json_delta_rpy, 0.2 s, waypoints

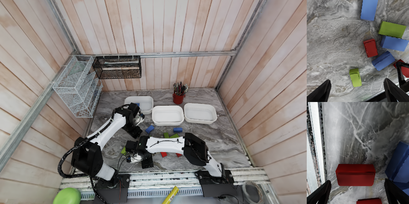R 109 100 39, 0 0 -100, 99 16 0, 86. L 253 182 127, 6 -5 -100, -65 -76 0, 82. Camera -121 48 897, 63 0 -78, -3 -100 -2

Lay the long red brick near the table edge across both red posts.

{"right": {"position": {"x": -1.1, "y": -3.1, "z": -14.0}, "rotation": {"roll": -0.4, "pitch": 0.3, "yaw": -0.3}}, "left": {"position": {"x": -0.1, "y": -0.1, "z": 0.1}, "grip": 0.88}}
